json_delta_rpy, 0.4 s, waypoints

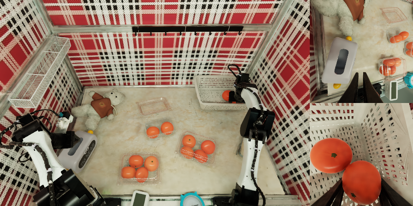R 576 -480 64, 38 -34 -86, -28 -93 24, 65. L 230 402 210, 44 -27 -86, -6 -96 27, 12. Camera -120 55 890, 64 0 -77, -1 -100 0

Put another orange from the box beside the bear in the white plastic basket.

{"right": {"position": {"x": -0.3, "y": -6.2, "z": -0.1}, "rotation": {"roll": 0.0, "pitch": -0.2, "yaw": -0.6}, "grip": 0.44}, "left": {"position": {"x": -0.1, "y": -0.1, "z": 0.0}, "rotation": {"roll": -0.1, "pitch": 0.1, "yaw": 0.0}, "grip": 0.12}}
